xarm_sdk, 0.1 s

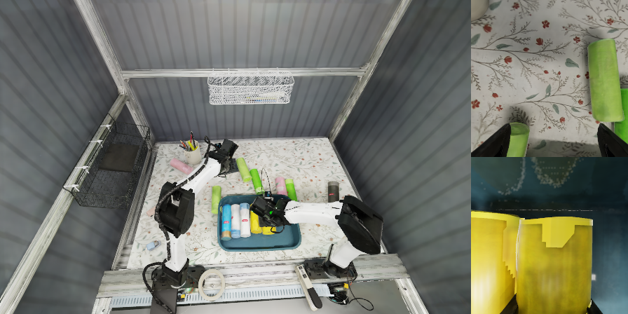R 213 -80 31, 34 -1 -94, -2 -100 1, 48. L 436 112 133, 48 -4 -87, 15 -98 13, 77. Camera -124 90 908, 63 -4 -77, -6 -100 0
right.set_servo_cartesian([213.5, -79.9, 30.5, 179.6, -20.0, -0.9])
right.set_gripper_position(417)
left.set_servo_cartesian([436.3, 111.6, 132.5, 171.8, -27.9, 12.7])
left.set_gripper_position(677)

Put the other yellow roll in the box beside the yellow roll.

right.set_servo_cartesian([218.7, -71.2, 28.3, 180.5, -21.2, -1.6])
right.set_gripper_position(35)
left.set_servo_cartesian([436.2, 111.7, 132.5, 171.8, -27.9, 12.7])
left.set_gripper_position(679)
